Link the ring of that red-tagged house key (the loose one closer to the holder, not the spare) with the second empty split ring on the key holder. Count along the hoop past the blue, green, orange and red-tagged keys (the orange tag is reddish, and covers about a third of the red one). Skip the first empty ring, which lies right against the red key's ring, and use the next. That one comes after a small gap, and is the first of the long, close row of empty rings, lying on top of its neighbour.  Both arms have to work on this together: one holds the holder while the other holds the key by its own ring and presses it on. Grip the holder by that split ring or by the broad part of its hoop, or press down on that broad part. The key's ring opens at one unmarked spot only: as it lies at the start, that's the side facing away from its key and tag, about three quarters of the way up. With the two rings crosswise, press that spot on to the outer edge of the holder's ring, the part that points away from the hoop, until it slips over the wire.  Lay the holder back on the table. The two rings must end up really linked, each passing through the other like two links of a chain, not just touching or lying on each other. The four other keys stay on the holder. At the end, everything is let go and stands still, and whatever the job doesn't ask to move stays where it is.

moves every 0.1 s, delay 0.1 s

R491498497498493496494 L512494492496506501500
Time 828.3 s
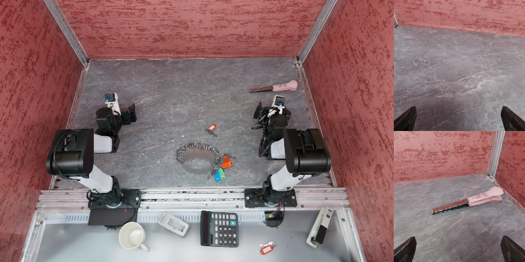C563 R574715389514523596599503485093 L414720392501536593600493502092

R482496494496487493494 L523488484492512501500
R475493492494482490490 L532480478490517502500
R471492491494479488493 L538477476489520503500
R477498493493483490500 L531488482489517503500
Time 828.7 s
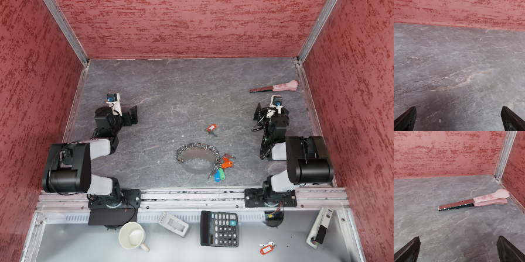C563 R569712387504524597600496497081 L421714387511541590599493491092

R476503493492482490494 L531493479486517503500
R475503493491481489494 L532494476484518503500
R478498495494484491500 L528490479488516502500
R476492496496483491493 L529483478490517502500
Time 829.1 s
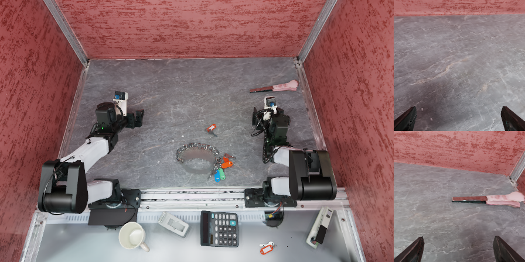C563 R564713383491533594598488513075 L430710381524552582597493476092

R473490497496481490493 L531485475488518503500
R476489498497483491500 L528487478490516502500
R474488497496481490494 L526485479491516502500
R471490495495479489494 L524486478491515502500
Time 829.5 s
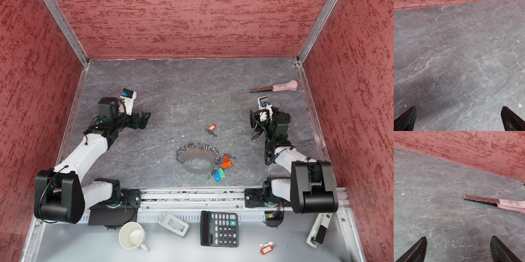C563 R558712382481539590594481528066 L437707376534561572593491464092

R467490493494476488491 L519488483493512502500
R465490491494475488494 L513488489497508501500
R465494489493475488491 L505492493499505500500
R465496488492474487493 L503492496500503500500
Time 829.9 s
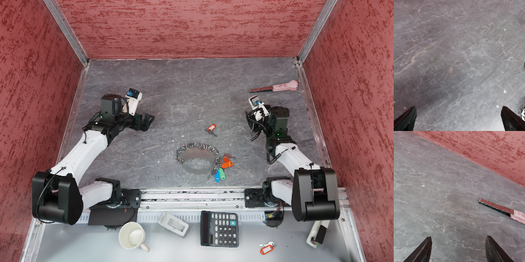C563 R549710380467548582583474549055 L441707372538567564590490457092

R466499487492474487490 L504490499502503499500
R467500487493474487494 L504488500503503499500
R467506486492474487491 L503488501503502499500
R468509485491474487494 L502490501503502499500
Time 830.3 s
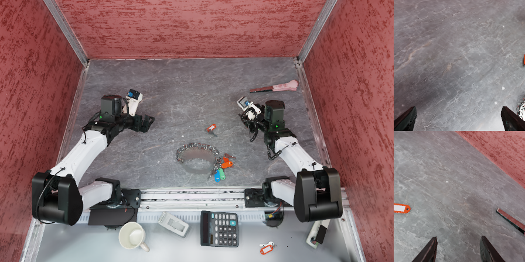C563 R540711377456558568565469569044 L441705372539566564589490456092

R468511485492475488491 L501495501
R468512486492475488493
R469515485492475488490
R470516486493475489494
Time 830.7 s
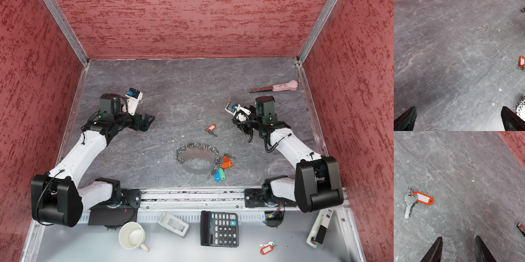C563 R531716374450570551543469585031 L442704372541565564588490454092

R479509489495481492500
R481508490496483493493
R482505491496485494493
R480505492496485495500
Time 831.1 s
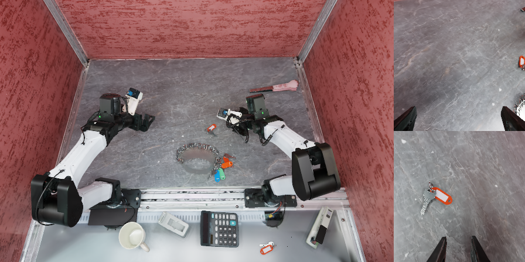C563 R526721371450577539525470592023 L442704372541565564588490454092

R484504493496487496500
R487503494497489496495
R488502494497490497495
R488502494497491498500
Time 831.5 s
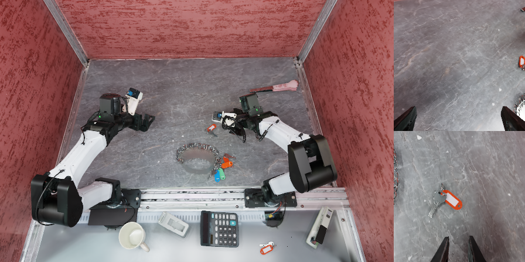C563 R522723370450581531514472595018 L442704372541565564588490454092

R489502494497491498500
R488502494497492498500
R488500495497492498500
R491498496498494499500
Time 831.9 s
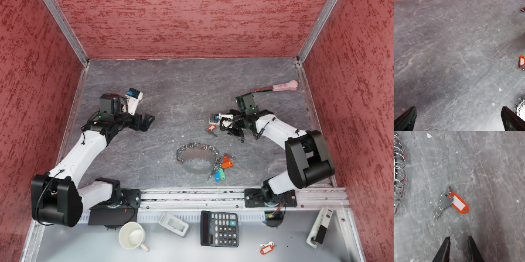C563 R520725369451583527508474596018 L442704372541565564588490454092

R494497498498496499500
R496497497498497500500
R496497498498497500500
R496497498498497500500
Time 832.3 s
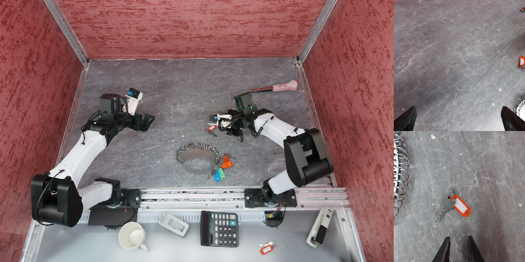C563 R519725369451583526506474596018 L442704372541565564588490454092

R496497498498497500500
R496497498
R497499497
R498500497
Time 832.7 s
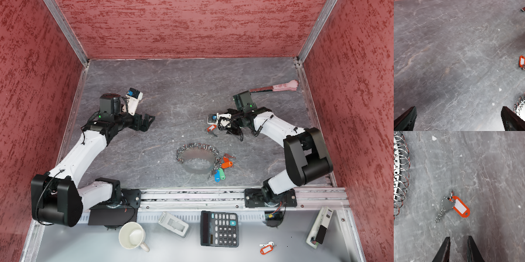C563 R519724369451584524504475597018 L442704372541565564588490454092

R499500498
hold
hold
hold
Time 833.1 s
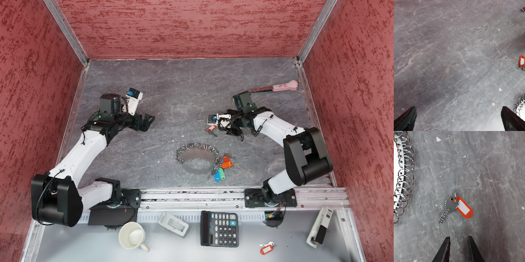C563 R519725368450584522503476597018 L442704372541565564588490454092

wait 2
R494505502
R487511503
R481517505
R480519507502501500500
R486515509503503500500
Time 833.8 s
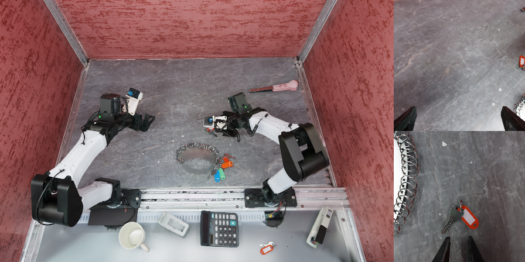C563 R513729367449584519499478597018 L442704372541565564588490454092

R490513511504504500500
R493512511503505500500
R495514509502505499500
R498511507502504499500
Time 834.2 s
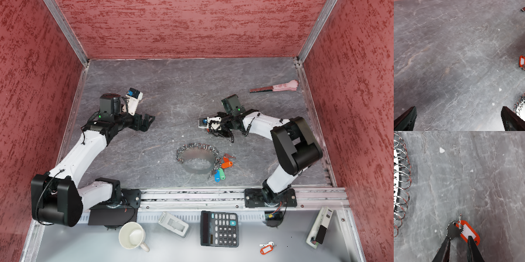C563 R509733369448583520499476597018 L442704372541565564588490454092

R499509507502504499500
R500508507502504499500
R499510506502504499500
R500509505501504499500
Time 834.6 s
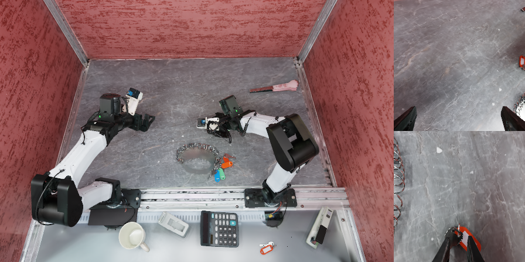C563 R507735370448583520500476597018 L442704372541565564588490454092

R500508506502504499500
R501509506501504499500
R501507505501504499500
R502506504501504499500
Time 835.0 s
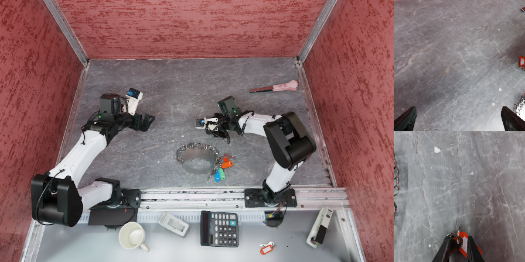C563 R506737370448583520500476597018 L442704372541565564588490454092

R502503504502504499500
R503503504502503499500
R504503503501503498500
R504504503501503498500
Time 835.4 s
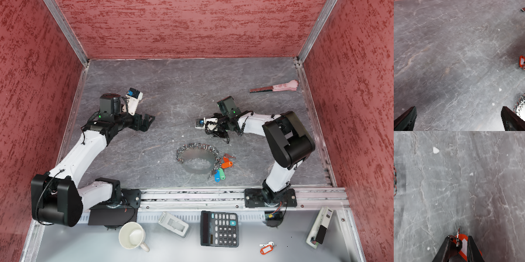C563 R506736371448583521500475597018 L442704372541565564588490454092

R504504502501503498500
R503503501
R502503499
R502503497
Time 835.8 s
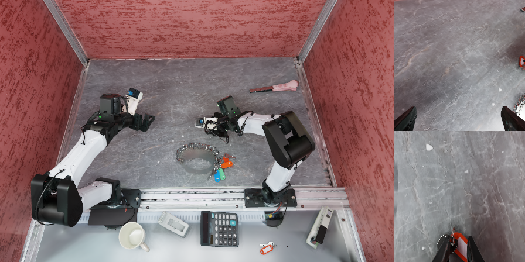C563 R507737372450583524502474596018 L442704372541565564588490454092

R502503497
R501502498
hold
hold
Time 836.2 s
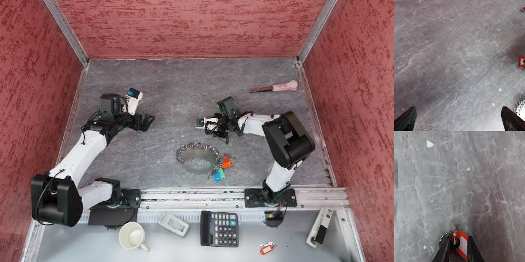C563 R507737372450583524503474597018 L442704372541565564588490454092

hold
R500501498500500500494
R500501496499500500494
R500501496500500500494
R499499498
hold
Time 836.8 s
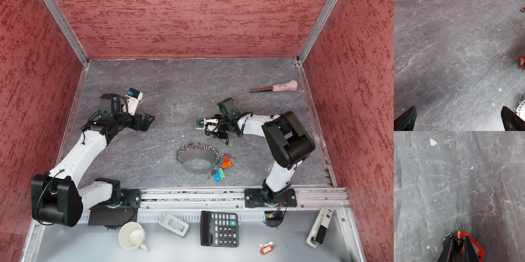C563 R507738370451584523502475597010 L442704372541565564588490454092

R499497501
R499496502
R500497502
R500497501501500501490
R500497501501500501490
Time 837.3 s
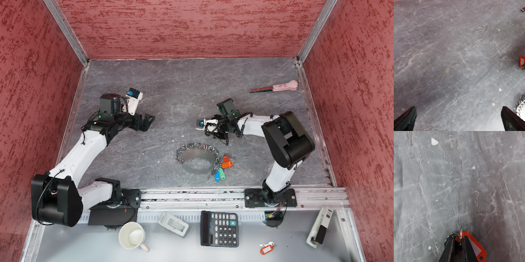C563 R507738370450584523502475597002 L442704372541565564588490454092

R500497501
R500497501
R500497500
R500497500
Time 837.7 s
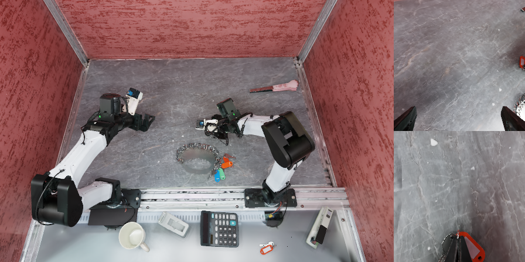C563 R507738370450584523502474597001 L442704372541565564588490454092

R500498500
hold
hold
hold
R500499500499500500514
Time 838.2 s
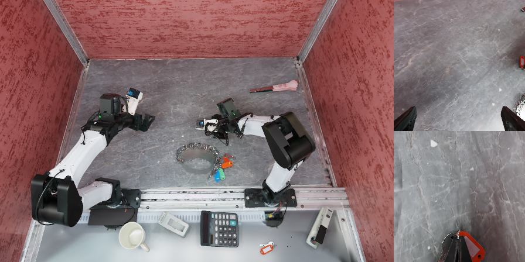C563 R507738370450583524502474597001 L442704372541565564588490454092

R500499500499500500508
R499499500499500500505
hold
hold
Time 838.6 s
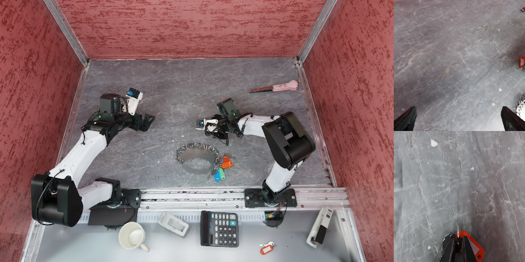C563 R507738370450584523503475597008 L442704372541565564588490454092

hold
R499498501
R499497502
R500497502
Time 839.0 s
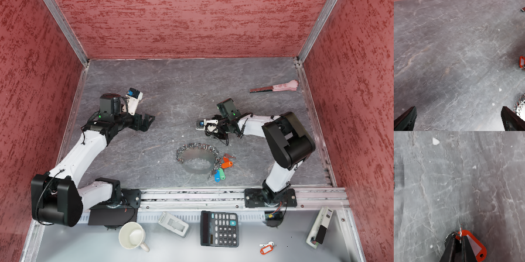C563 R507738370451584522502476597008 L442704372541565564588490454092

R500496502
R499497502
R499497502
R499498502
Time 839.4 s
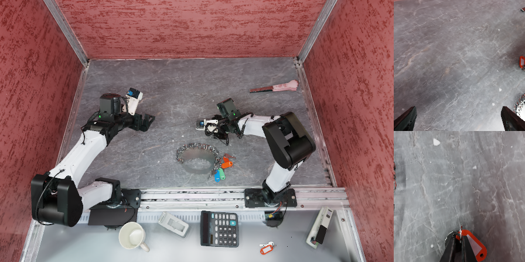C563 R507738370450584522502476597008 L442704372541565564588490454092

R499498502
R500498502
R500498502
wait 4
R500500500501500500492
R500500500501499500492
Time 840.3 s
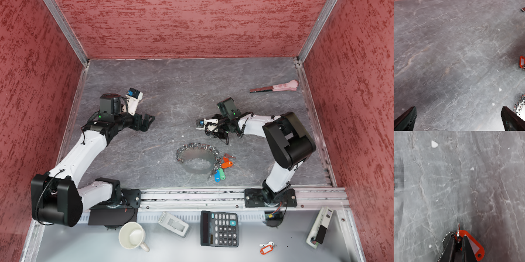C563 R507737370450584523503475597001 L442704372541565564588490454092

hold
hold
hold
hold
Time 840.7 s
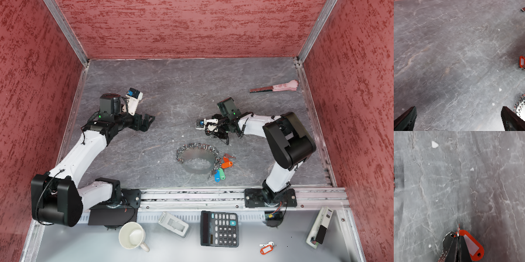C563 R507737370450584523502475597001 L442704372541565564588490454092

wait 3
R501494499
R502488498
R504475497
R505467496
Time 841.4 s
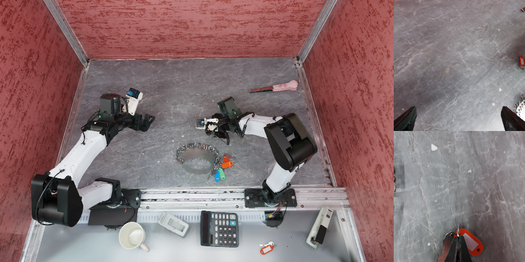C563 R507734370449583524502473596001 L442704372541565564588490454092

R505461496
R505460495497500499500
R505477492496500498500
R505492491495500497500
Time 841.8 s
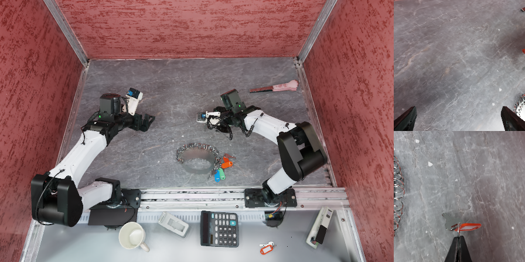C563 R508720371448581527503470595001 L442704372541565564588490454092

R505504491494500497500
R503505494495500497500
R502503497497500498500
R501502498
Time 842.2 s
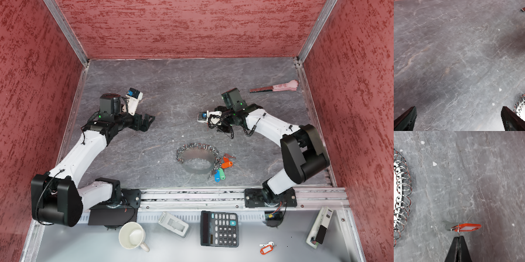C563 R509720369449583524502473596001 L442704372541565564588490454092

hold
hold
hold
hold
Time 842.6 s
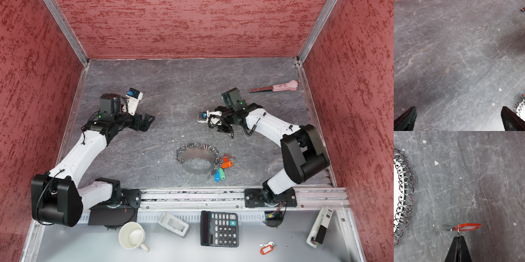C563 R509720369450583523502474597001 L442704372541565564588490454092

R500502500
R500502500
R500502501
hold
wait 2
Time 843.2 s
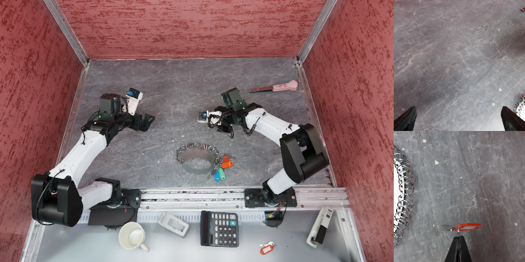C563 R509721369450584523502475597001 L442704372541565564588490454092

hold
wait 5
R508496493505497496500 L513502494498503501488
R517493486510495491500 L527503488496505501488
R523491480513493488500 L538504483494508501475
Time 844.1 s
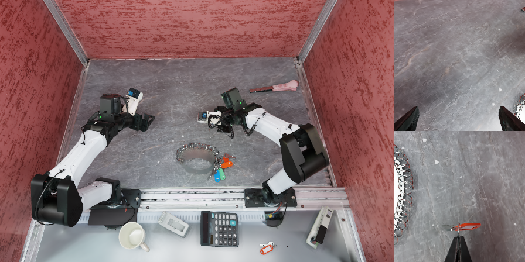C563 R510720369451584525500471596001 L445704371542566563587490452081

R527492476513493487500 L540505481493508501481
R525498476510493487500 L535504483493506502490
R526504477509493486500 L535500484493505502481
R526507477509493485500 L536498484493505501481
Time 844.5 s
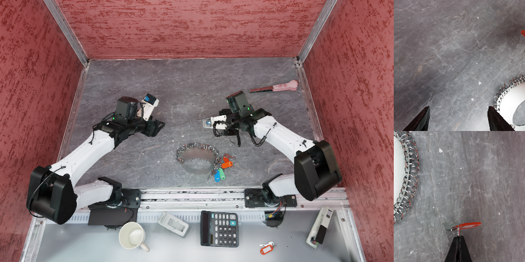C563 R516714364457584534490458590001 L458707364548570553581488443053

R525508477510493485500 L536498484494505501490
R525509477510494486500 L536502483493505502486
R526512478511494486500 L536504482493505502487
R526513479510494486500 L535504483494505502493
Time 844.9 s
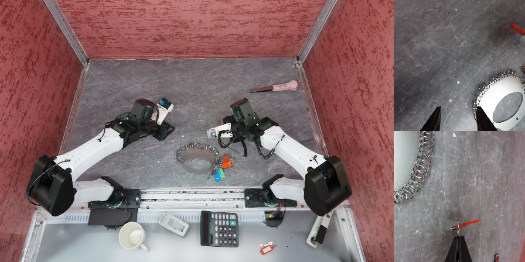C563 R522714358464584541478450584001 L471709358551574543576485436031

R525517480511494486500 L535506482495505501493
R525519481511494486500 L535507483495504501493
R525521482511494486500 L536506484496504500500
R522518486511494487500 L537506486497503499500
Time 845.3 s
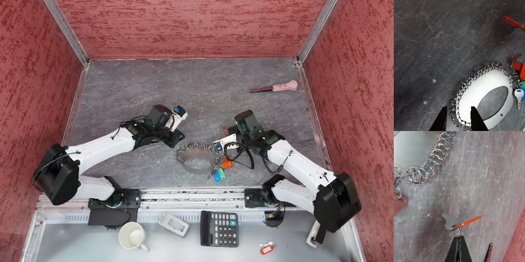C563 R529719351471583547466445576001 L482715350552579533571482432024

R519515489511495489500 L538506486498503498500
R517515490511495490500 L537507486499503498500
R513511494508497493500 L535507488499503498500
R508508498505499495500 L532504490499502498500
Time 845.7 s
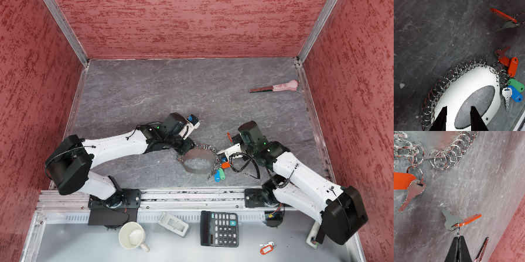C563 R533722347475581553456442569001 L492721343553581526567480428024

R505505501503500497500 L529501493
R504506501502501498500 L525499495500501497500
R503505500 L521498497
R503506500 L517497499
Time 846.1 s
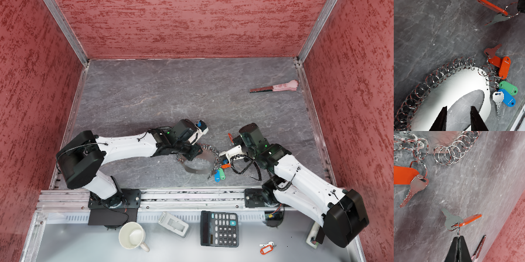C563 R534722348476580554455441567001 L498724340554581523565478427024

R502505499 L516497498501501498500
R502504500 L515496498
L515496499
L514497498501501499500
